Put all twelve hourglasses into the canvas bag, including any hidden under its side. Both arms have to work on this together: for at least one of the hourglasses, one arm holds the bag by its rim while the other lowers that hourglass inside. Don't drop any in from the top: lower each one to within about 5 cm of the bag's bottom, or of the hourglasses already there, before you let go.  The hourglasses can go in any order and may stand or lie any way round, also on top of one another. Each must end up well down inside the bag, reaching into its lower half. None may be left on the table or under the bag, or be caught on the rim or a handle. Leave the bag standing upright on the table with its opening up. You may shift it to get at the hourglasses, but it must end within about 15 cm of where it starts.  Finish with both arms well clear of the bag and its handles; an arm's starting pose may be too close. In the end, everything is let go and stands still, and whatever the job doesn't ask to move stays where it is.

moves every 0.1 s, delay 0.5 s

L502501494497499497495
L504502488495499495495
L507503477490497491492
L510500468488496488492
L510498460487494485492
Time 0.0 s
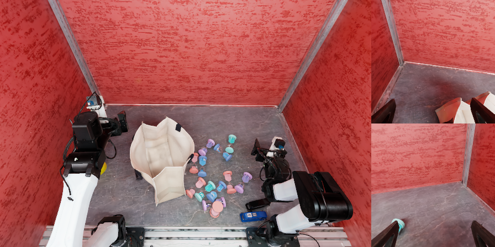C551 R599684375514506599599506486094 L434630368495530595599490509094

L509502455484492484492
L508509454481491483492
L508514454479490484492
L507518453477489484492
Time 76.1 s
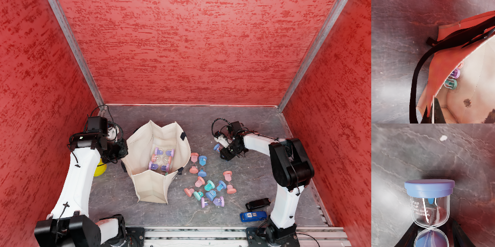C551 R556722377479595522575502566043 L442672352525588541592465519002

R491429497504498503492
R483418498506497505495
R479423496505496506495
R476434489503496506506
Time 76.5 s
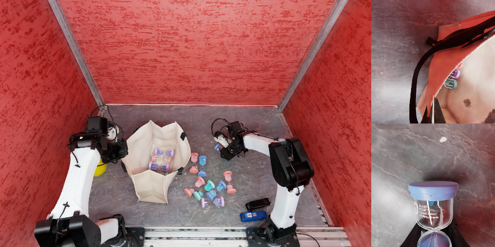C551 R556722377480596521575502566035 L442672352525588541592465519002

R483457489501497505500
R489473491500498504500
R494481496501499503500
R494481500503499504500
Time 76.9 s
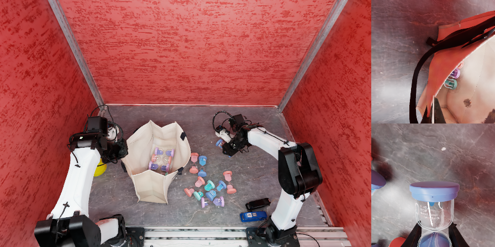C551 R555705376479595521575502566035 L442672352525588541592465519002

R493480504504499504500
R492480505505499504500
R493481505505499504500
R494485503504499503500
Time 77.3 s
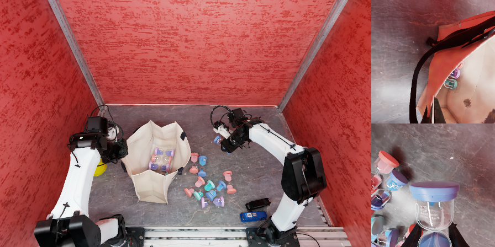C551 R551697372477596519573504568035 L442672352525588541592465519002

R496491502503499502500
R498497501
R499501501
R500502501
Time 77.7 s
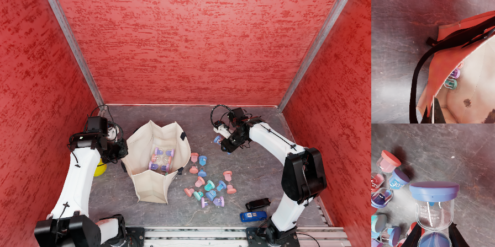C551 R551695372476595519573504568035 L442672352525588541592465519002

R500502501
hold
R500502501
R500502500
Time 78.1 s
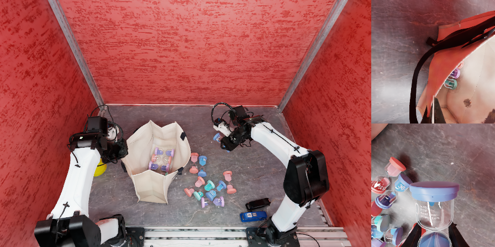C551 R550691373474594522573504569035 L442672352525588541592465519002

R501502500
R501502499
R501502499
R492491495499499501500
R484481492499498503500
R470463486499496506500
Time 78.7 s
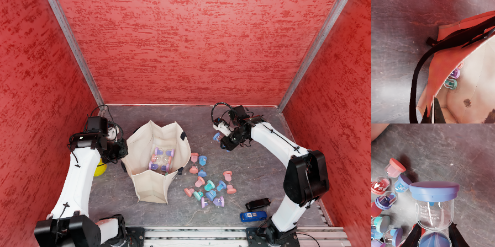C551 R549691373474594522572504569035 L442672352525588541592465519002

R462448482499496508500
R457441478498495510500
R456441474497496510500
R456447471495495509500
R456453470494495508500
R459466473493495506500
R462481478491496504500
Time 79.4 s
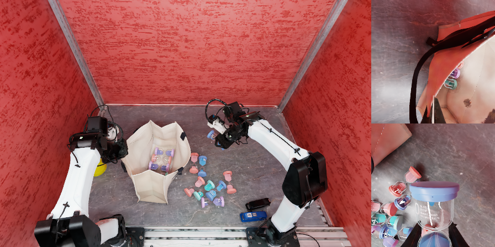C551 R539681371468592522568506573035 L442672352525588541592465519002

R468495483490497502500
R467502485491497501500
R464502485492496502500
R464501487494496502500
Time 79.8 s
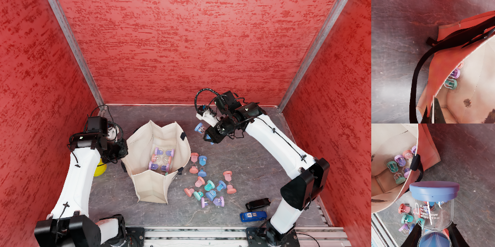C551 R523660364455587522561511579035 L442672352525588541592465519002

R461506488494495502500
R461513490494494502500
R463516491494494501500
R463523492494494501500
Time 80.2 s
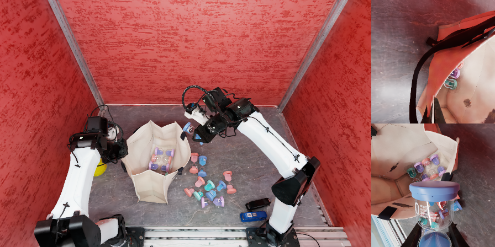C551 R511655358450586515555518582035 L442672352525588541592465519002

R463526493495493501500
R466526494495493501500
R466530495496493501500
R466533496497493502500
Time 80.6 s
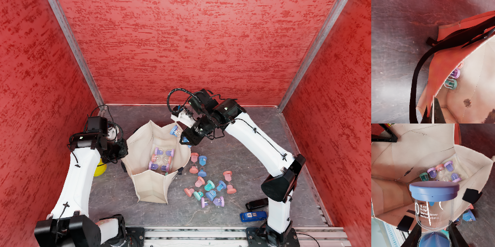C551 R498655354447584509548522585035 L442672352525588541592465519002

R469533496497493502500
R471539495497492501500
R473546494497491500500
R477547494497492499500
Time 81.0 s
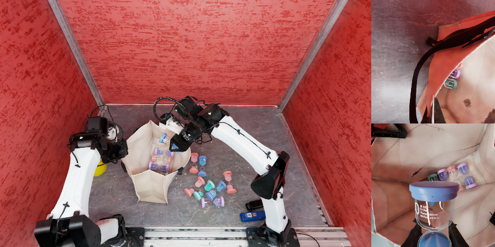C551 R488662350447585500542526587035 L442672352525588541592465519002

R478548492497491499500
R479548491497491500500
R481546491498492500500
R483549489498492499500
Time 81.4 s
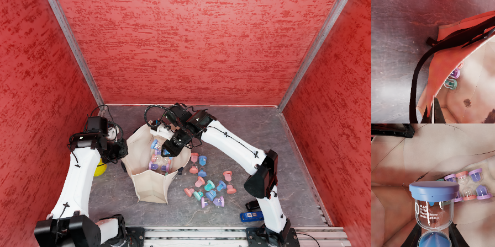C551 R480670348446584495535528589035 L442672352525588541592465519002

R483550488498491500500
R485548488498492500500
R487550487498492500500
R488548487498492499500
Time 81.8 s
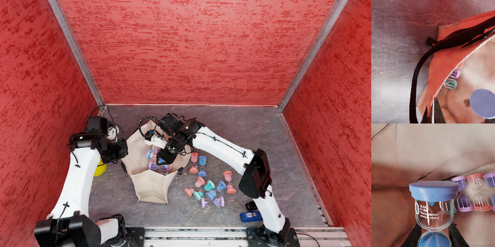C551 R475682344448584489529530591035 L442672352525588541592465519002

R489545488498492500500
R491536491499494500500
R495533491498495500500
R496529492499496500500
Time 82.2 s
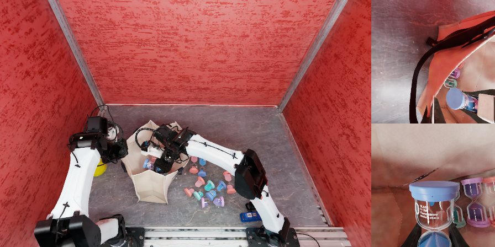C551 R471694340449585484523531592035 L442672352525588541592465519002

R496529492498496499500
R497529492498496498500
R498527493498496498500
R498526493498496499500
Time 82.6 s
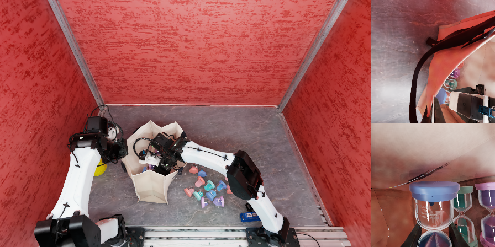C551 R468704337451585480518532593035 L442672352525588541592465519002

R498525492498496499500
R497526491498496499500
R497527490498496499500
R497524492498497499500
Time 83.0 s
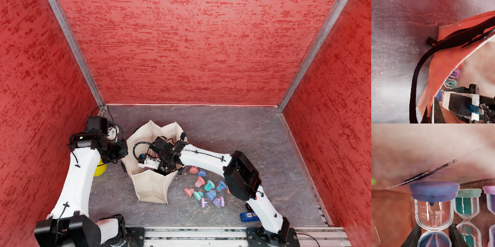C551 R467708335451585479516532594035 L442672352525588541592465519002

R497520493498497499500
R497517495498497500500
R497517495498497500500
R497517495498497500500
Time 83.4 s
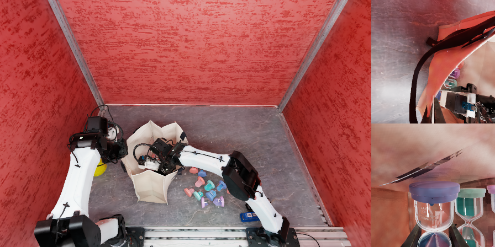C551 R468711334452585479515532594035 L442672352525588541592465519002

R497516495498498500500
R497514496
R497510497
R498507498
R498504498
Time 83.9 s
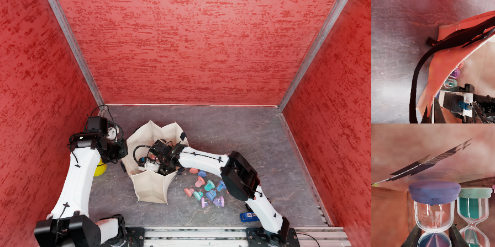C551 R468712334452585478514532594035 L442672352525588541592465519002

hold
hold
hold
R500499500501500500514
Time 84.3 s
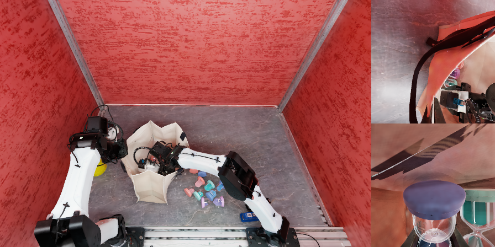C551 R467715333453585476513534593035 L442672352525588541592465519002

R500498501500500500514
R503493504500502499509
R510489509499504497500
R514474517499508497500
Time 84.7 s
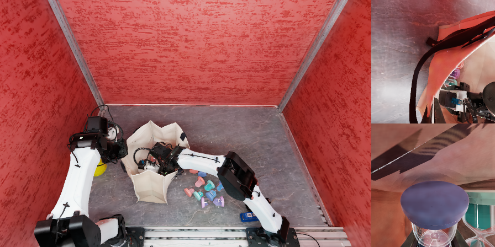C551 R467716332452585476512534593035 L442672352525588541592465519002

R516460522498511497500
R520439528499515497500
R524422534500519498500
R523431527500516498500
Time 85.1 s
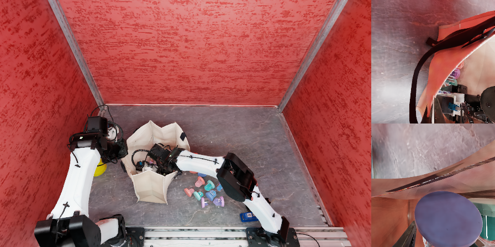C551 R464716331451584476509533594048 L442672352525588541592465519002

R527426523500517499500
R531426520499518497500
R540423519498521496500
R534436514499517497500
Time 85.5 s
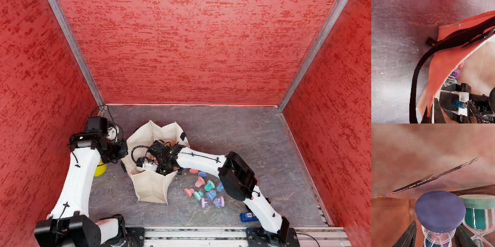C551 R465710334451584477516534593048 L442672352525588541592465519002

R542434514499519497500
R550435511498521496500
R558430510497524495500
R550442508499519496500
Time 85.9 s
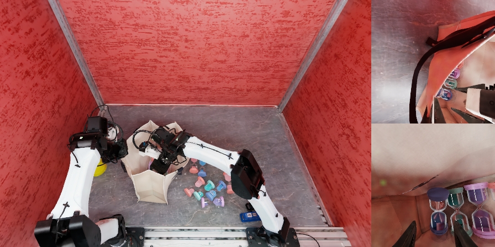C551 R468693341447583484528535590048 L442672352525588541592465519002

R556446505498520496500
R563455501497521494500
R570466499495522492507
R573474498494522492507
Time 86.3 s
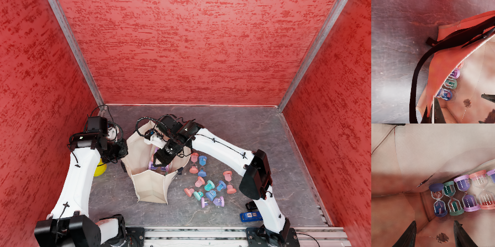C551 R475678344446583491541536584048 L442672352525588541592465519002

R566482498495520492500
R563492497494519491500
R562498497494518491500
R560500496495517491500
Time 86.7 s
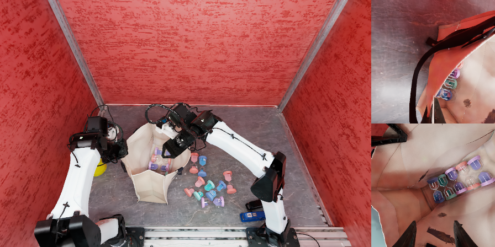C551 R486664346445584498554537575049 L442672352525588541592465519002

R560503497495517491500
R559504496496517491500
R555505496496515492500
R555508497496515491500
